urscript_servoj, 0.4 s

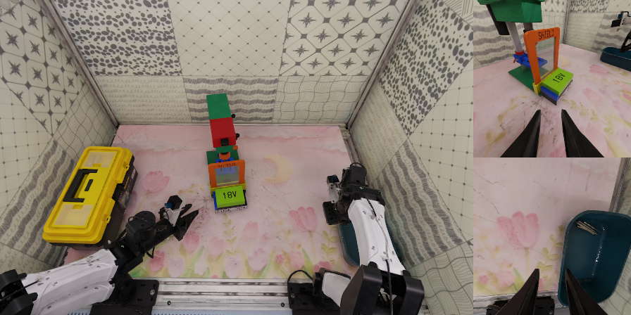R joints -14 67 49 -58 4 -20, 218 -368 118, 22 -12 -97, 8 -99 14, 39. L joints -40 50 6 26 1 2, 225 109 131, 71 -64 -30, -67 -74 0, 31. Camera -120 -50 883, 60 2 -80, 2 -100 0
servoj([-0.2437, 1.1708, 0.8563, -1.0047, 0.0623, -0.3524]) # right
rq_move(148) # right
servoj([-0.6943, 0.8780, 0.1083, 0.4558, 0.0214, 0.0300]) # left
rq_move(170) # left

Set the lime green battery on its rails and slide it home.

servoj([-0.2606, 1.2100, 0.8949, -1.0584, 0.1581, -0.3105]) # right
rq_move(146) # right
rq_move(172) # left
